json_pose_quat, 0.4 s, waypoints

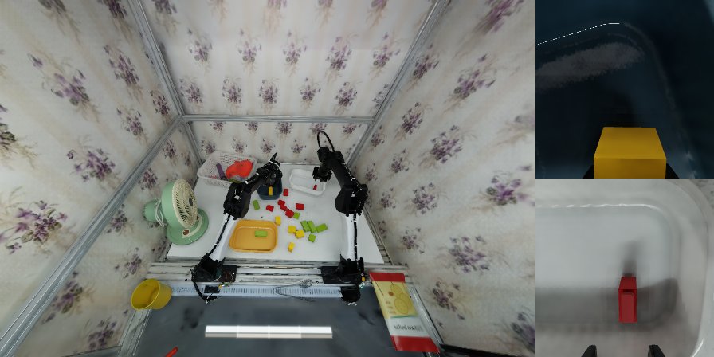R 503 -263 110, 21 -3 -98, -34 -94 -4, 26. L 529 27 41, 47 -16 -87, -27 -96 3, 31. Camera -148 66 854, 66 -1 -75, 1 -100 2
{"right": {"position": [0.503, -0.263, 0.110], "rotation": [0.002, -0.979, 0.172, -0.105], "gripper": 0.026}, "left": {"position": [0.529, 0.027, 0.041], "rotation": [0.049, 0.958, -0.128, 0.252], "gripper": 0.031}}

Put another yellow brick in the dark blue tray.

{"right": {"position": [0.498, -0.258, 0.116], "rotation": [0.001, -0.982, 0.153, -0.108], "gripper": 0.033}, "left": {"position": [0.541, 0.016, 0.052], "rotation": [0.076, 0.947, -0.136, 0.281], "gripper": 0.043}}
